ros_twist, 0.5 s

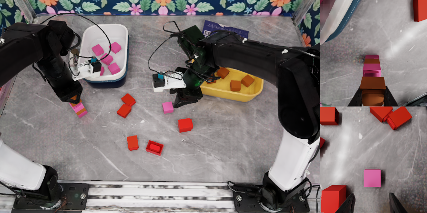R 289 -44 68, -10 45 -89, 98 19 -2, 50. L 272 268 99, -1 0 -100, -77 -63 1, 31. Camera -90 -6 701, 48 1 -88, 1 -100 -1

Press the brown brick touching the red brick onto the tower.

right_twist: {linear: {x: 0.000, y: 0.000, z: 0.000}, angular: {x: 0.00, y: 0.00, z: 0.00}}
right_gripper: {position: 0.052}
left_twist: {linear: {x: 0.000, y: 0.008, z: -0.017}, angular: {x: 0.00, y: 0.00, z: 0.00}}
left_gripper: {position: 0.000}
